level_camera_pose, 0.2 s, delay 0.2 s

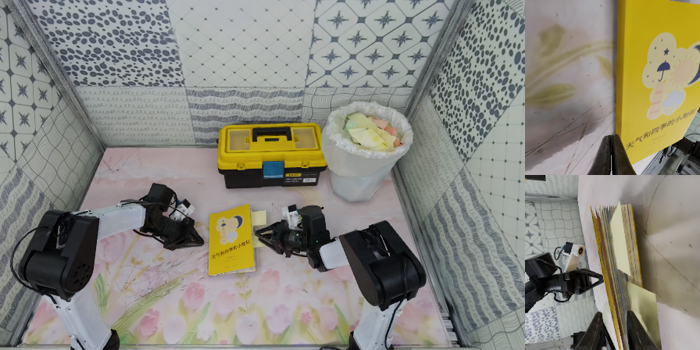R -4 822 436, -87 38 32, 35 93 -14, 22. L -192 856 433, 63 77 3, 77 -63 5, 0. Camera 884, 0 78 63, 100 0 0
R499706359413538532535593486022 L452714358563577503577437505000

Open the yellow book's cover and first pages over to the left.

R497707361413538532535593486022 L454717359563577503577437506000
